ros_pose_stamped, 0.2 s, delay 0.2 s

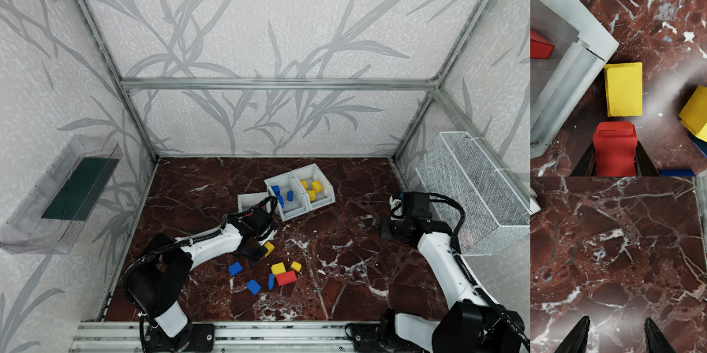R 294 -355 136, 47 -8 -88, -17 -99 0, 51. L 249 88 44, 16 -15 -98, -72 -70 -1, 31. Camera -106 58 904, 63 0 -78, 0 -100 0
right_pose: {position: {x: 0.2939, y: -0.3546, z: 0.1362}, orientation: {x: 0.965, y: -0.082, z: 0.247, w: 0.021}}
right_gripper: {position: 0.0507}
left_pose: {position: {x: 0.2491, y: 0.0877, z: 0.0441}, orientation: {x: 0.915, y: -0.387, z: 0.103, w: 0.038}}
left_gripper: {position: 0.0305}

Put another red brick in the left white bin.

right_gripper: {position: 0.0502}
left_pose: {position: {x: 0.3150, y: 0.0955, z: 0.1312}, orientation: {x: 0.960, y: -0.219, z: 0.174, w: 0.012}}
left_gripper: {position: 0.0000}
